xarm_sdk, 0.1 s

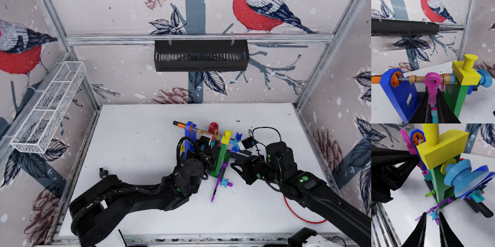R 261 -112 190, 55 62 -56, 63 -75 -21, 23. L 328 -11 230, 93 -36 -4, -37 -93 -4, 13. Camera -126 71 876, 65 0 -76, -1 -100 0
right.set_servo_cartesian([261.4, -112.1, 189.7, -159.2, -53.4, 22.8])
right.set_gripper_position(213)
left.set_servo_cartesian([328.0, -10.7, 230.2, -132.9, -86.9, -68.5])
left.set_gripper_position(124)

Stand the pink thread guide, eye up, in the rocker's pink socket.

right.set_servo_cartesian([261.4, -112.0, 189.7, -159.2, -53.5, 22.7])
right.set_gripper_position(221)
left.set_servo_cartesian([329.5, -15.1, 233.1, -103.5, -88.7, -99.4])
left.set_gripper_position(80)
